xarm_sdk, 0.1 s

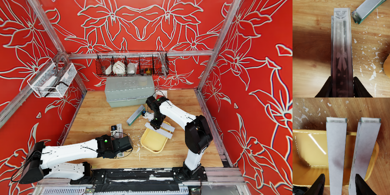R 271 -130 122, 3 1 -100, 87 -50 2, 49. L 159 120 117, 54 5 -84, 13 -99 3, 32. Camera -134 -63 859, 67 0 -74, -3 -100 -3
right.set_servo_cartesian([271.4, -129.7, 122.0, 178.6, -1.5, 60.2])
right.set_gripper_position(453)
left.set_servo_cartesian([158.9, 119.9, 117.5, 178.3, -32.9, 8.7])
left.set_gripper_position(301)

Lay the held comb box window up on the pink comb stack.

right.set_servo_cartesian([257.7, -135.9, 110.4, 180.4, 0.7, 58.7])
right.set_gripper_position(456)
left.set_servo_cartesian([162.6, 129.2, 118.6, 180.7, -35.6, 8.3])
left.set_gripper_position(235)
